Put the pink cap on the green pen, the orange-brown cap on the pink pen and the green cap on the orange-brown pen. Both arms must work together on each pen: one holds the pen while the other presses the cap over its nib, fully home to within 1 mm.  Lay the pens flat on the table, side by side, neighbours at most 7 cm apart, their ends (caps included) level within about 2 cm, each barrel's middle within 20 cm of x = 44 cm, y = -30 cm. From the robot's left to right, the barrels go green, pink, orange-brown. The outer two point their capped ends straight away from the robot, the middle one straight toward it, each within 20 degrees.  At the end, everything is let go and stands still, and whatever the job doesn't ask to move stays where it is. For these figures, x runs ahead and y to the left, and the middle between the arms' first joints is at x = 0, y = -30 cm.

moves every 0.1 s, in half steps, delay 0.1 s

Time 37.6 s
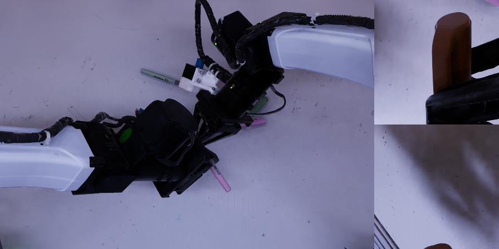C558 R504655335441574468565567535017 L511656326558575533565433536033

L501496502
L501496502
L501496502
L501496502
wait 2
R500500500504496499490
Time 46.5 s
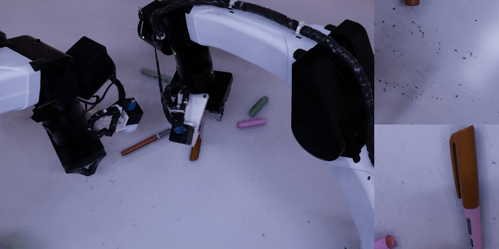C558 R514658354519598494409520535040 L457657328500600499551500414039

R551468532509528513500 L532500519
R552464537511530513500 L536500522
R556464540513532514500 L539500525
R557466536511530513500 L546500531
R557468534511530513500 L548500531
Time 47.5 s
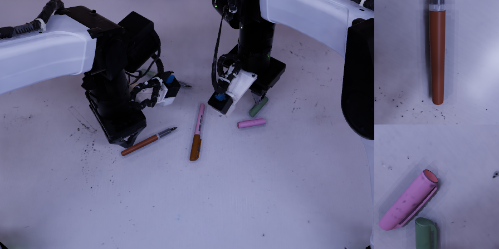C558 R534660366506600495424508564036 L473657342501600502551501414039

R527468509507514506500 L521502506
R523468506507512504500 L518504501
R522468504507512504500 L515504498495502503500
R516466502507508504500 L508504494495502503500
R516464502507508504500 L508504494495502503500
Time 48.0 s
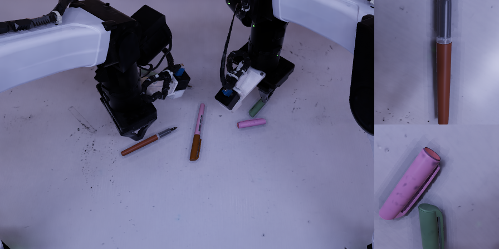C558 R538662368504600496428506569036 L477657345501600502551501414039

R517462505507508504500 L509504496495502503500
R516462502507508504500 L509504496495502503500
R518462503507508504500 L509504496495502503500
R520462503507510504500 L510504494495502503500
R516462502505508503500 L508504494495502503500
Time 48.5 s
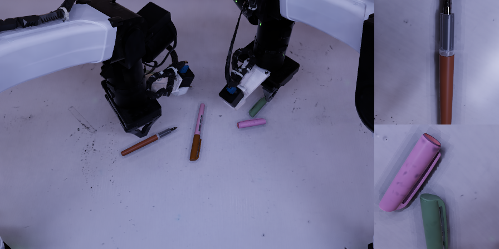C558 R540662369502600497430504572036 L479657347501600503551501414039

R513464499505506503500 L505504491495502503500
R509464498506504502500 L501504488495500503500
R507464498506504502500 L500504485495500503500
R507462498506504502500 L501504488495502503500
R507462498506504502500 L501504490
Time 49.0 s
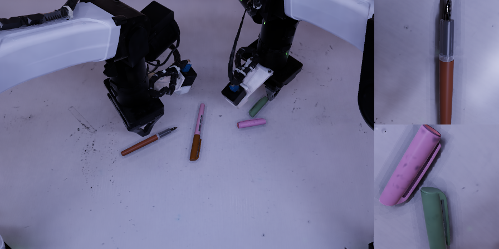C558 R541661369501600497432503573036 L480657347501600502551501414039

R507468496 L500504494
R506480493 L499502496
R506496493
R504506493
R503506497
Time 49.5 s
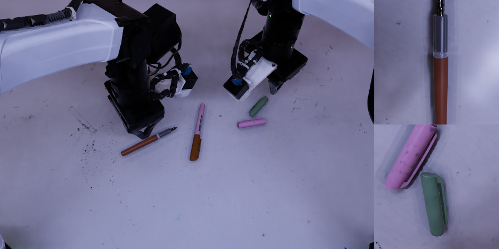C558 R541656369500600501433499574036 L479657346500600501551501414039

R502506499
R502506501
R500506500
R500506500
R500504500
R500504500
R500504500
R500504500
R500504500
R500504500
R498520499 L504516501
R494536498498498499500 L510532503
R492550498500494500500 L514546504
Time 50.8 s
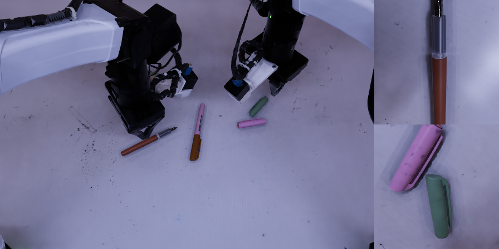C558 R542657368501600499433501574036 L480657346500600500551500414039

R488554505502492501500 L513558506499498502500
R487550509504490501500 L512556507
R486542513506488502500 L510550509
R486536513506488502500 L508542508502494499500
R487530511506490502500 L506538508502494499500
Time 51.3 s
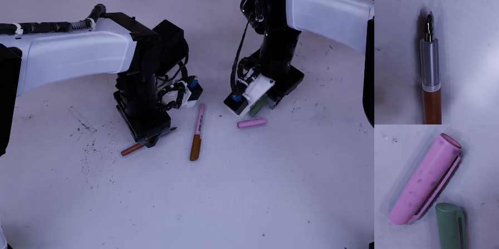C558 R542666367501600497432503573036 L482666346499600499549500413039

R487526511506490502500 L504534507
R488526507504492501500 L505532505
R490518508504494501500 L501524502
R490518508504494501500 L501524502
R490520508504494501500 L499526502
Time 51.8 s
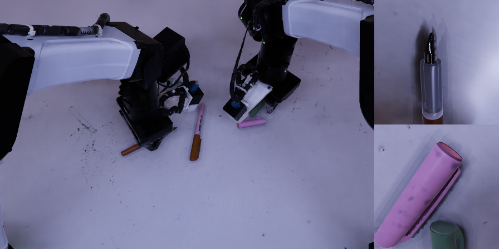C558 R542670367501600498430502572036 L483670347500600500550500414039

R490518506502494501500 L499524502
R491520504 L498528499
R493522504 L498528499
R493518504 L498524499
R493514504 L498520499
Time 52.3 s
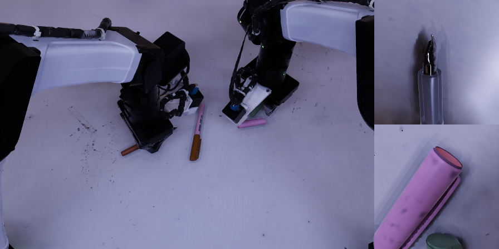C558 R542673368501600498430502571036 L483673347500600500550500414039

R490508506 L499514502
R490506506 L498512499
R492506506 L498512499
R493506504 L498512499
R493506504 L496512499
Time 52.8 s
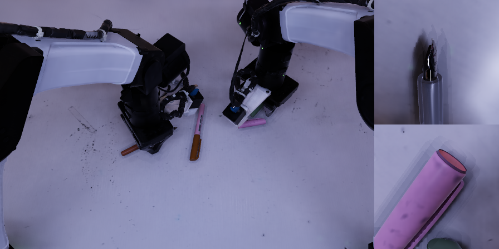C558 R542674368501600499429502570035 L483673347500600500551500414039

R493506504 L498508499
R493506504 L496506499
R493506504 L496506499
R493506504 L496506499
R496506501 L496506499
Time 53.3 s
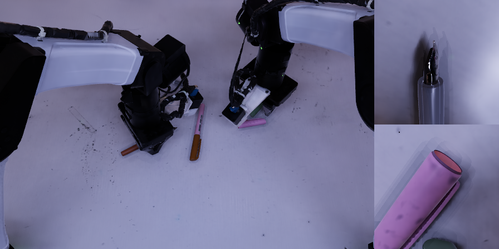C558 R541674368501600499428501570035 L483674347500600500551500414039

R498506499 L496506499
R498506499 L496506499
R498506499 L496506499
R498506499 L496506499
R498506499 L496506499
R498506499 L496506499
R498506499 L496506499
R498506499 L498506499
R498506499 L496506499
R498506499 L498506499
R498504499 L496504499
R498502499 L496502499
R498502499500500500474 L496502499499500502468
R498504499500500500474 L498502499499500502468
R501502496498502499486 L496502499499500502484
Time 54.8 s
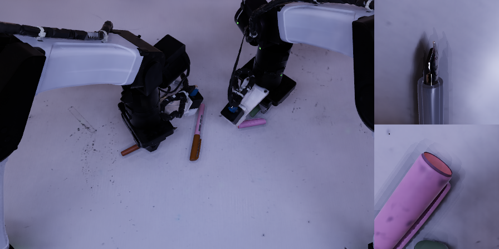C558 R540674369501600500428500569020 L483674347500600500552500414017

R503502497498502499494 L496502499
R503502497498502499494 L496502499
R503502497498502499494 L496502499
R502478499500502500490 L498478501502500501504
R500454500502500501490 L499454502
R500424500503500503490 L501426502503500497500
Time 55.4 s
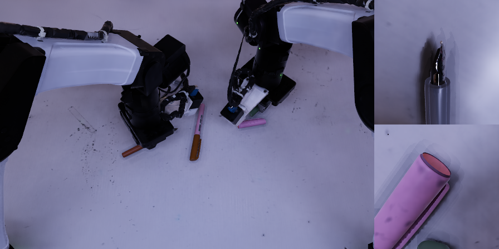C558 R540674369501600500428500569016 L483674347500600500552500414011

R501396502505500503490 L503398505505500495500
R501386498505506505490 L509386506509494488490
R500382494505510505490 L511386505510488484490
R499388487503522511490 L511406497508474479491
R496398484500534515490 L517422492505464474491
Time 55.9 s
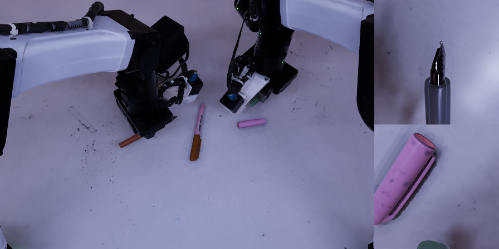C558 R539665370500600500429500571016 L483662347502600502554500416010

R493410480497544518490 L523436490504456468491
R489416478496552522490 L527446484503452466491
R485422477496556522490 L533456484500450463491
R480424476496558524490 L542458489501450459491
R476432475494560523490 L548460490501450457491
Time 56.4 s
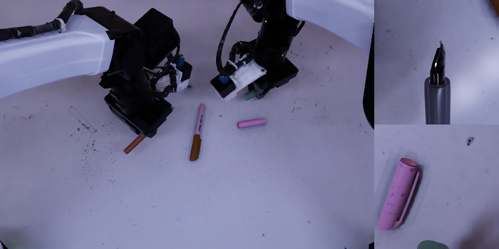C558 R537659367492600497449499586016 L485657343514599503574492433010

R476442473492560523490 L550460491501450457491
R474450472490560522490 L554462492500450454491
R472456474490560522490 L555462494498450454491
R464454480489560524490 L557464497496452453491
R460452485491560525490 L556464498496452453491
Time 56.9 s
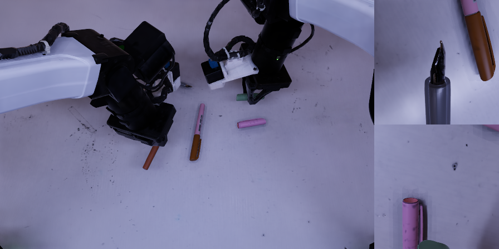C558 R533658362483598492481505598016 L490657338529595506588475460010

R457450491489558524490 L558462499496454451491
R458450495489558524490 L557462497494454451491
R457450499487558524490 L560458500493454450491
R457454499486558523490 L562458502491456450491
R456458501484556523490 L561456504491456450491
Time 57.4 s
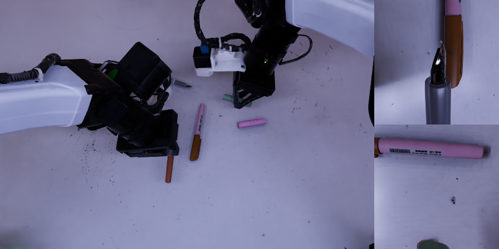C558 R526658361471595490514515598016 L496659334544589509589457489010

R456460503482556522490 L559456505489458449491
R455464505478554521490 L558454507490462452491
R457468507476554520490 L557452511493468455491
R456472509474554520490 L554452516500478463491
R455468515476552520490 L548456521503488472491
